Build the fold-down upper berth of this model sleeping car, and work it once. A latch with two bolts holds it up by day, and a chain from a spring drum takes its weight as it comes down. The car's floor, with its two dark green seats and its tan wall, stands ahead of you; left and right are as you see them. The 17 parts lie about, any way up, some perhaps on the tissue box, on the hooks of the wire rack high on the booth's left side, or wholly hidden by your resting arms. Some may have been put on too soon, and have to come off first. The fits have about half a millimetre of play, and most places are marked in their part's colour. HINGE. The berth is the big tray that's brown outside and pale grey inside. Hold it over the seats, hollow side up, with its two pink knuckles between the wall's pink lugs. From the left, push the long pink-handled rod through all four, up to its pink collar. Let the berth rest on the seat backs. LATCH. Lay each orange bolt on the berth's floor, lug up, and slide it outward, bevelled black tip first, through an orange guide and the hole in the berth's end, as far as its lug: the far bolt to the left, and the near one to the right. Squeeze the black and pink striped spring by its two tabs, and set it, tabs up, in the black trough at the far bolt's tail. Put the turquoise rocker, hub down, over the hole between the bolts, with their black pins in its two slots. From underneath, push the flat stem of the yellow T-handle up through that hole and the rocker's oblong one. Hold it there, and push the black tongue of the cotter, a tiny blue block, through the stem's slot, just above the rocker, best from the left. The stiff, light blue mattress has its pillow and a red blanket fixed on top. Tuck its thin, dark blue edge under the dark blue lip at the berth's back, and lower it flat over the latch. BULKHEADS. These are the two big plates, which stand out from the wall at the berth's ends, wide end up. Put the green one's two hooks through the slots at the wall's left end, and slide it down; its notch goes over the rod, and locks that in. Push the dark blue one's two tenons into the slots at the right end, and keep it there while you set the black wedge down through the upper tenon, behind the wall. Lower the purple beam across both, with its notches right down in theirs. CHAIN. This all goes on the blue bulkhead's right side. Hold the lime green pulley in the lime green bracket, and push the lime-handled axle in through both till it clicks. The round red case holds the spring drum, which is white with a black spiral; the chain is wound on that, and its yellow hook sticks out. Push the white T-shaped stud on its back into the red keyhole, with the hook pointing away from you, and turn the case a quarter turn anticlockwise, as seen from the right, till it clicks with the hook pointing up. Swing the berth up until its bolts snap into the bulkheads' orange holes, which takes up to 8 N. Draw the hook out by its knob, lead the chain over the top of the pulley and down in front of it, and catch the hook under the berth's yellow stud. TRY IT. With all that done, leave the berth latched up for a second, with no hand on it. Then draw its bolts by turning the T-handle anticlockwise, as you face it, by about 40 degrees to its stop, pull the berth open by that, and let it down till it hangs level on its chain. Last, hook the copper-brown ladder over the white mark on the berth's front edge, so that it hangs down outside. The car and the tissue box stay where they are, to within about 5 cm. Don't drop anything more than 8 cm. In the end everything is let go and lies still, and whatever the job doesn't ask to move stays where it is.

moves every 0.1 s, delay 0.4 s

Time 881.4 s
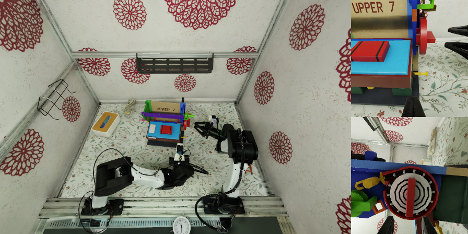C550 R529680390410498544501600507030 L505686356505513599600502494000

L468501516503497495500
L473499515503499495500
L478497515503500495500
L479499514502501495500
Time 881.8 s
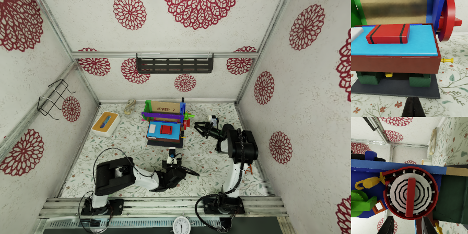C550 R529680390410498544501600507030 L493694357501513599600504499000

L478501514502501496500
L478504514502501497500
L483504518502501497500
L489504519
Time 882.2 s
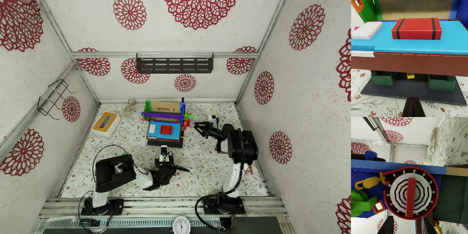C550 R529680390410498544501600507030 L483697361497512599600503502000

L493504518
L497502515
L499502513
L501503512
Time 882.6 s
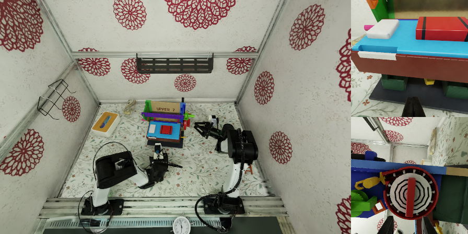C550 R529680390410498544501600507030 L475698366496511599600500504000

L502502512
L503501513
L503500513
L503500512
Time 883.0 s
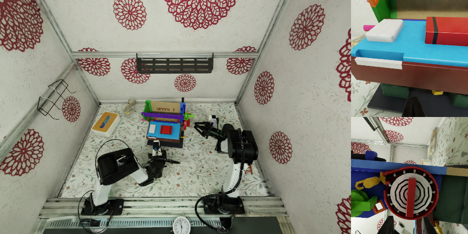C550 R529680390410498544501600507030 L474699370496510599600499504000

L503500509
L503500506
L503499504
L502499504
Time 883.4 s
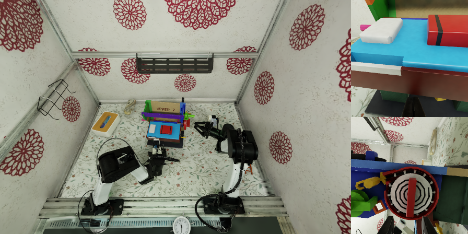C550 R529680390410498544501600507030 L473699373497511599600500503000

L502499504
L502499504
L502499504
L501500502
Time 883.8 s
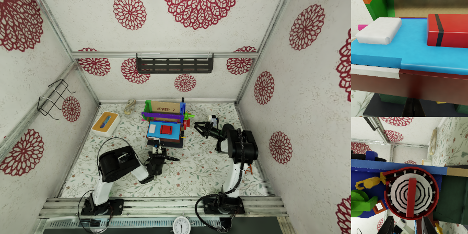C550 R529680390410498544501600507030 L474700374497511599600500503000

hold
hold
hold
L499488498
L499475495501500501500
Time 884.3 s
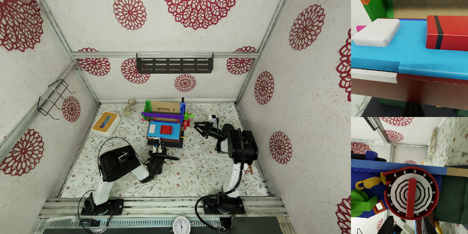C550 R529680390410498544501600507030 L474699375498510599600499502000

L498463495502500501500
L499454494504500500500
L499449498505500498500
L499448501506500498500
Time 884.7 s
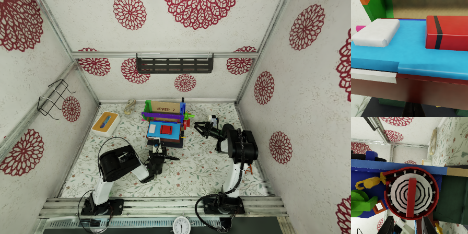C550 R529680390410498544501600507030 L474699375498510599600500502000

L500450505506500498500
L501450510506499498500
L501451516506499498500
L501451519506499497500
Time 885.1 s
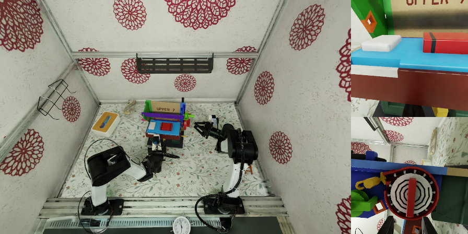C550 R529680390410498544501600507030 L474689374499509600600502501000

L501460517505500498500
L501467513504501498500
L501474510503501499500
L501476509503501498500
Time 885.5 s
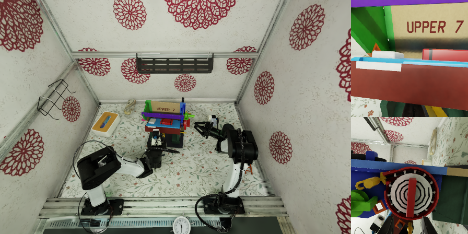C550 R529680390410498544501600507030 L474678377497504600600502503000

L501475509503501498500
L501475509503501497500
L501476509503501498500
L501476509504501498500
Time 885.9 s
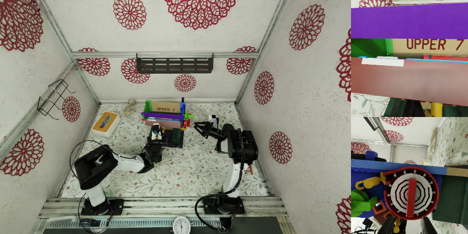C550 R529680390410498544501600507030 L475672382497502600600502503000

L501477507504501497500
L500478506504501496500
L500480504503501496500
L500480504503501495500
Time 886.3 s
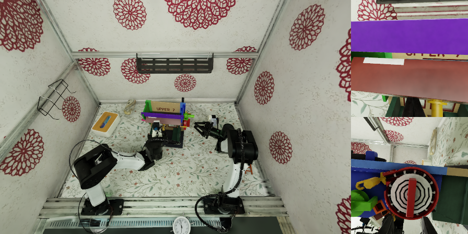C550 R529680390410498544501600507030 L475670384497501600600503503000

L500480504503501495500
L500480503504501495500
L499481502504501495500
L499483501504500495500
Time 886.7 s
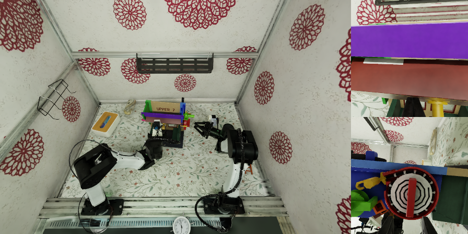C550 R529680390410498544501600507030 L475669385497501600600504503000

L499483500504500495500
L499486499503499496500
L500497497
L501503498
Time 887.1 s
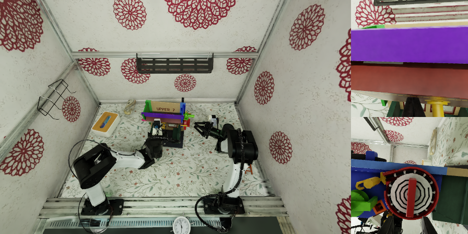C550 R529680390410498544501600507030 L475668386498501600600504502000

L500503498
L500503498
L500503498
L500505495
